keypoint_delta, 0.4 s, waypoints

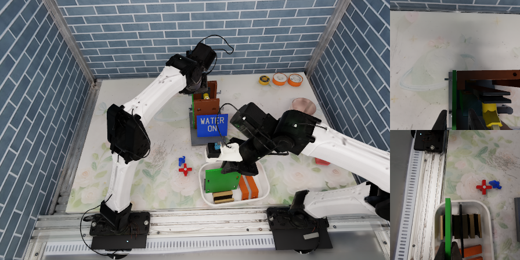R 74 603 276, -55 83 -9, -12 2 99, 5. L -22 617 629, -2 81 58, 100 -1 6, 25. Camera 836, -2 82 57, 100 2 0

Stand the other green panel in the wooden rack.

R500513500496499508497498498 L499528501502503497493502496
